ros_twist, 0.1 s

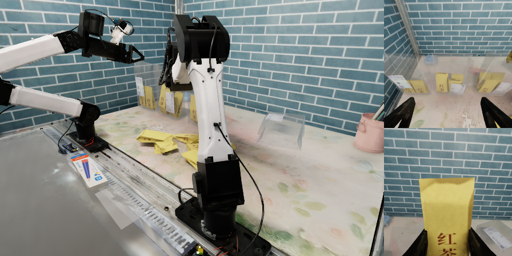R 404 64 264, 100 1 8, 0 -100 6, 50. L 235 301 292, 96 1 -27, 1 -100 0, 88. Camera -292 -502 377, 67 63 -39, 68 -73 0

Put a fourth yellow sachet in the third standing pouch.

right_twist: {linear: {x: -0.004, y: 0.001, z: -0.002}, angular: {x: 0.00, y: 0.00, z: 0.00}}
right_gripper: {position: 0.039}
left_twist: {linear: {x: 0.000, y: 0.000, z: 0.000}, angular: {x: 0.00, y: 0.00, z: 0.00}}
left_gripper: {position: 0.089}
